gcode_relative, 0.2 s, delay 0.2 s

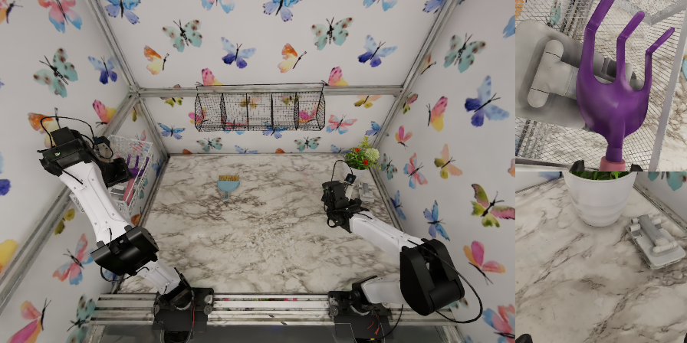R 350 -291 147, 72 -44 -53, -51 -86 1, 90. L 283 480 343, 52 5 -85, 32 -94 14, 28. Camera -148 28 881, 65 3 -76, 3 -100 -2

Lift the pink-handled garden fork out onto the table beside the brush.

T1 G91 G1 X0.0 Y0.0 Z0.0 A0.0 B0.0 C0.0 S90.5
T2 G91 G1 X2.9 Y0.5 Z-6.4 A-0.8 B0.7 C-0.6 S27.7
